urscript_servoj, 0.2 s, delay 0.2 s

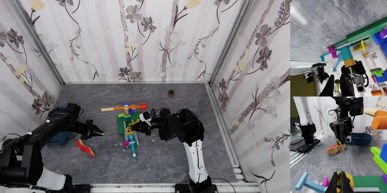R joints 24 126 48 82 -79 4, 292 3 123, -21 98 0, 98 21 -1, 5. L joints -2 86 51 -46 47 -80, 262 176 117, 7 -73 -68, 95 -17 28, 8. Camera -128 -65 903, 64 0 -77, 0 -100 0
servoj([0.4187, 2.1912, 0.8347, 1.4339, -1.3736, 0.0768]) # right
rq_move(241) # right
servoj([-0.0297, 1.4965, 0.8952, -0.8074, 0.8290, -1.4013]) # left
rq_move(233) # left

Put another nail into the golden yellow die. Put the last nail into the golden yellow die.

servoj([0.4186, 2.1827, 0.8324, 1.4273, -1.3703, 0.0647]) # right
rq_move(255) # right
servoj([-0.0267, 1.5542, 0.9291, -0.7703, 0.8764, -1.4850]) # left
rq_move(255) # left
